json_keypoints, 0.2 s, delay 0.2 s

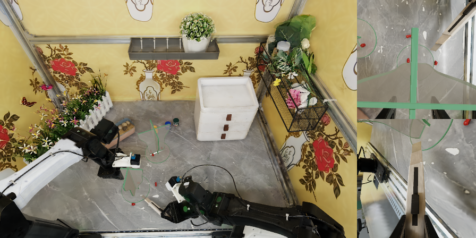R 85 -36 91, 3 75 -67, 39 -62 -68, 25. L 218 130 165, -1 -33 -94, -100 6 -2, 43. Camera -138 -71 894, 64 -2 -76, -2 -100 1
{"right": {"points": [82.2, -125.6, 170.7, 76.4, -22.2, 106.1, 94.1, -49.8, 75.7]}, "left": {"points": [218.7, 170.2, 278.2, 186.5, 132.4, 164.5, 249.7, 128.4, 165.5]}}

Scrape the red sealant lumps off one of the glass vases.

{"right": {"points": [82.2, -125.5, 170.8, 81.4, -29.7, 97.8, 89.3, -42.1, 84.2]}, "left": {"points": [190.8, 188.6, 332.1, 183.2, 137.3, 219.3, 245.7, 142.9, 230.6]}}
